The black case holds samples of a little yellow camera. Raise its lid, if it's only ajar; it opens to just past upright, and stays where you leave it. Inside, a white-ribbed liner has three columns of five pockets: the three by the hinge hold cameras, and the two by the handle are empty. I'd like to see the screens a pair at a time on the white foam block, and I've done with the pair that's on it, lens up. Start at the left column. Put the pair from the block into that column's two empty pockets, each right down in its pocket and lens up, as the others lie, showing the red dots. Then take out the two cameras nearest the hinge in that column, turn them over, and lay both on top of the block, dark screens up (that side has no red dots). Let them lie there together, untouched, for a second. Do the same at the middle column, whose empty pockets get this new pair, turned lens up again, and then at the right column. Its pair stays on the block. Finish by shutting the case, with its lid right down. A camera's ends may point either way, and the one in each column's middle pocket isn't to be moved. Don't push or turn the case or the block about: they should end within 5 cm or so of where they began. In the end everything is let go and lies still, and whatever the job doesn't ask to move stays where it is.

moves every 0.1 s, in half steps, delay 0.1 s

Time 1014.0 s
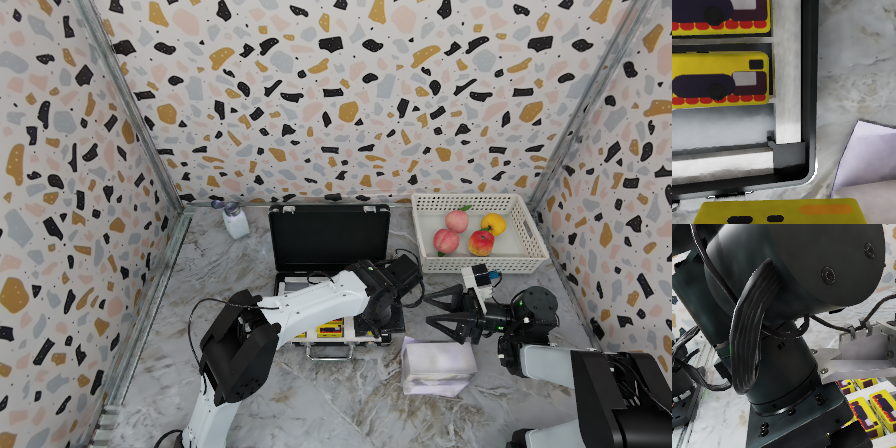C547 R548663348401500513512531594059 L528697353513597519599486501060

R514520490490498501500 L455530504501500529490
R510522492490498501500 L461516499500502522490
R506520494490500501500 L467510496498502518490
R506518494490500501500 L468510494497502517490
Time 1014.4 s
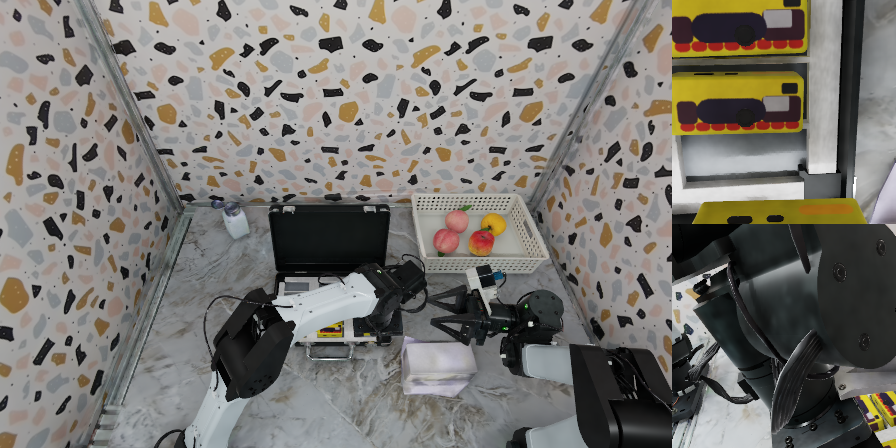C547 R550664347401500511511530595059 L526701355505598521600495501060

R505518496490502501500 L469510492497502517490
R505520496487502501500 L469510492496502514490
R504518498487502501500 L474510493496502514490
R503512499493500500500 L480510494496500510490
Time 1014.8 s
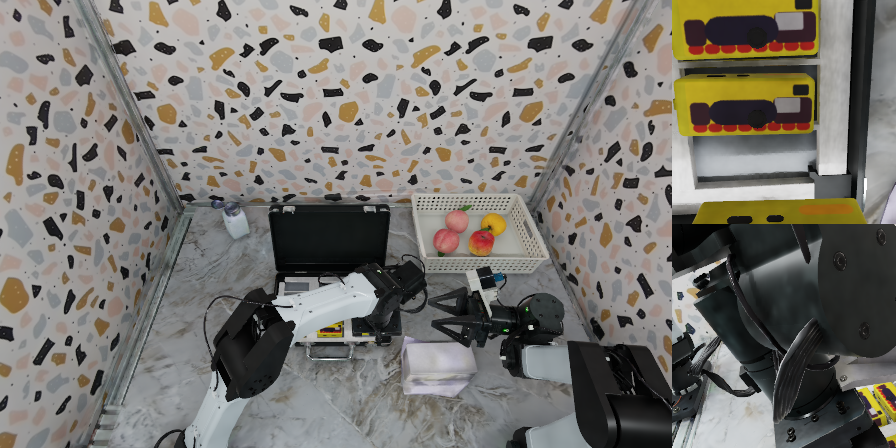C547 R550665346401500512511534594059 L524701355502598521600498500060

R502504501 L486508496497500508490
L492504497
L496502500
hold
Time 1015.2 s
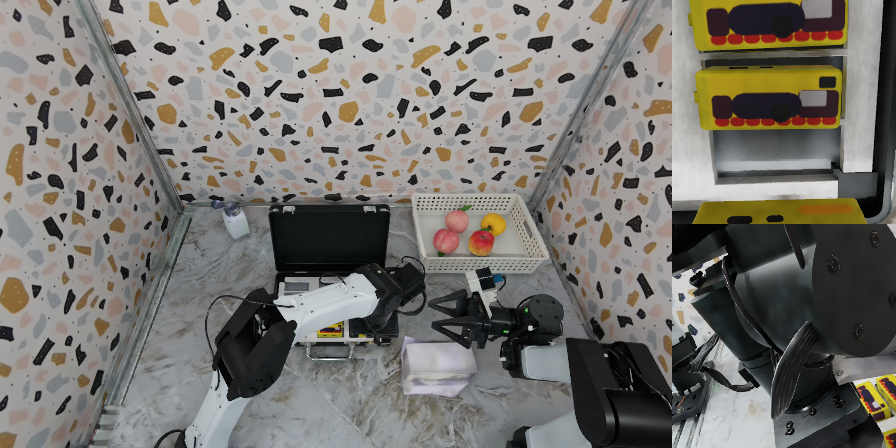C547 R550666346401500511511535593059 L522702354498598520600502500060

hold
hold
L503514521503500495490
L505528541506500490490
